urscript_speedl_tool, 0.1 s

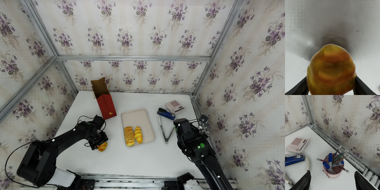R 297 595 312, 63 46 62, 70 0 -71, 70. L -267 836 322, 11 99 2, 81 -10 58, 62. Camera 873, 1 73 68, 100 -1 0

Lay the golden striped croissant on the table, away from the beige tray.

speedl(in_tool([0.000, 0.000, 0.000, 0.00, 0.00, 0.00]), a=5) # right
rq_move(68) # right
speedl(in_tool([0.005, -0.007, 0.027, -0.03, 0.00, 0.00]), a=5) # left
rq_move(104) # left
